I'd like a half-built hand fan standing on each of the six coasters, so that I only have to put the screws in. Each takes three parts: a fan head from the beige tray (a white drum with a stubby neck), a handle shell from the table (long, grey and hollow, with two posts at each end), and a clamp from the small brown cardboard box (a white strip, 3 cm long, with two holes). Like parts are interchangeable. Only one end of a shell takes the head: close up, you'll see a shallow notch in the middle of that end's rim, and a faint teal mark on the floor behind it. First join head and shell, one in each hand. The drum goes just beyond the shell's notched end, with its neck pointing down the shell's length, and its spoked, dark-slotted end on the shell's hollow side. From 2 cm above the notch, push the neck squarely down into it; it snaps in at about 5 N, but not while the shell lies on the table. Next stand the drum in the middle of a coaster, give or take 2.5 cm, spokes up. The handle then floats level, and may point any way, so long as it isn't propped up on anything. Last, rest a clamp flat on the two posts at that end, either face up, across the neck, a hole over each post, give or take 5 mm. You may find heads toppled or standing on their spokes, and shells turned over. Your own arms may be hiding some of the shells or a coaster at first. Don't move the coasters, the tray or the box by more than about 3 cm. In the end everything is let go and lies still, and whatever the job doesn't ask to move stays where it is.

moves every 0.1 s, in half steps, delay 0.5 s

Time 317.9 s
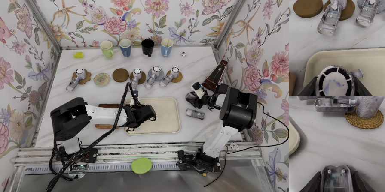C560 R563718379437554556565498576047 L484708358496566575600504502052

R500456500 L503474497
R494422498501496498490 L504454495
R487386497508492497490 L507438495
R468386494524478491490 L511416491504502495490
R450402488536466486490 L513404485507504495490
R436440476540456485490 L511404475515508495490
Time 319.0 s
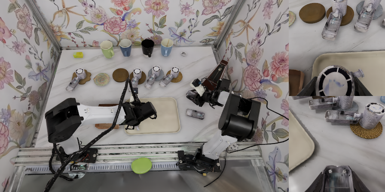C560 R560707376436557552560495580042 L484699357496566575600504501053

R419442471555450489490 L508448470538508490490
R413438469553450491490 L514446472537508488490
R433442479546462496490 L513454482530506490490
R438442480542466497490 L513456485528504490490
R436442476538468496490 L519458485528504490490
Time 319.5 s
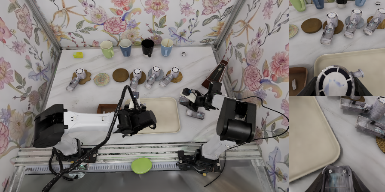C560 R548709367430558541537479591042 L486689349505555583600502493053

R430438471539468495490 L519460482528504493490
R424434462538466496490 L525466477528506493490
R429438456535468496490 L527470478528506495490
R435444456532472496490 L528476480528504495490
R446452461528476498490 L540490479531504501490
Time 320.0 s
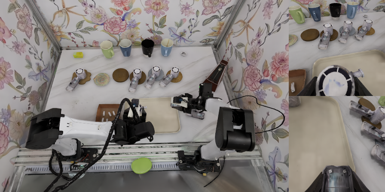C560 R535705359425557533512462592042 L488685344511541590599501487053

R458456469526480501490 L551500475533502505490
R474464485519488503490 L555510477532500506490
R484468494516490506490 L551508481530498505490
R490470499515494508490 L537498488524498500490
R490470499515494508490 L530486502518498497490
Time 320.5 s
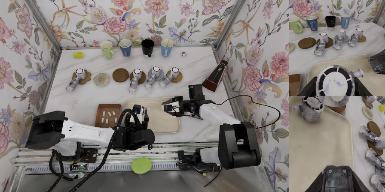C560 R521699350422557526491449586042 L492682339517528595598501482053

R490470499515494508490 L523478510511498494490
R490468502515494508490 L522478514507498495490
R489470504515494508490 L520484517504498495490
R490478502510494506490 L519486514
R492484501508494507490 L521486513
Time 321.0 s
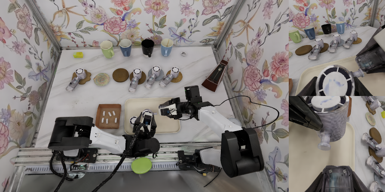C560 R518698347423558524486447584042 L501688336517513598597512481053

R493490499503494505490 L523486513
R494492500 L525486514
R497496500 L525488511
L524490506501506496490
L526492501500508497490
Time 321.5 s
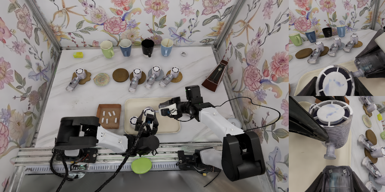C560 R518695347422556527486442581042 L502686339516510598598512483053

L524494500500508497490
L521496500498508499490
L521496500498506499490
L518496500
L513496498
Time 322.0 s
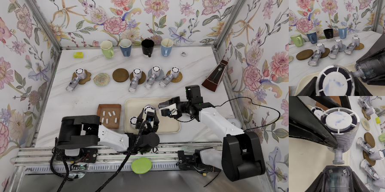C560 R517694347420554526486441579042 L503685341514509599598511485053

R502500504 L504500498
hold
hold
hold
R503504500
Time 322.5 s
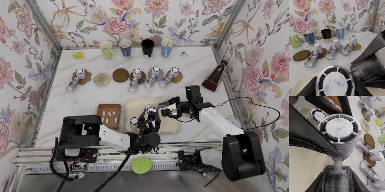C560 R517694347419553525486441579042 L505685341516509598598510483053

hold
hold
hold
L498498499500498500490
L497494497498494499490
L497492495498492499490
